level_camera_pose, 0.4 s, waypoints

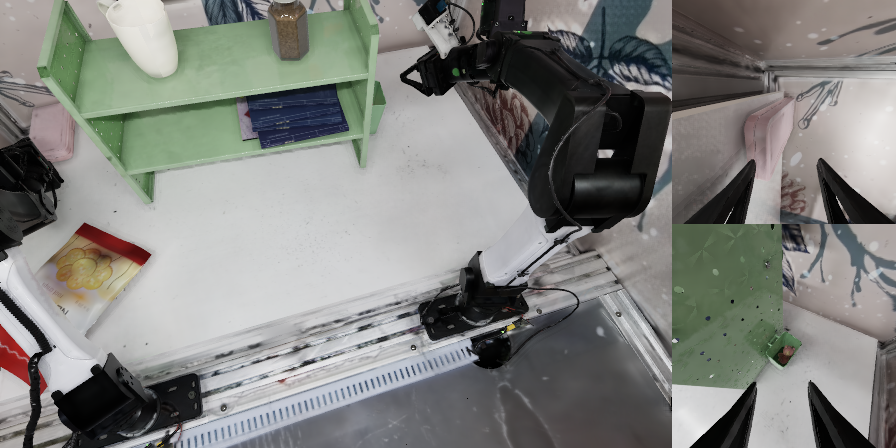R 157 490 625, -62 55 56, 68 1 74, 50. L -675 659 555, -40 27 88, -12 -96 24, 64. Camera 714, 0 87 49, 100 0 0
R539622406438555556568501574050 L331665389460527588488404524064

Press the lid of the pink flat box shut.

R539622406438556556568501574050 L330660392460514591493401513064
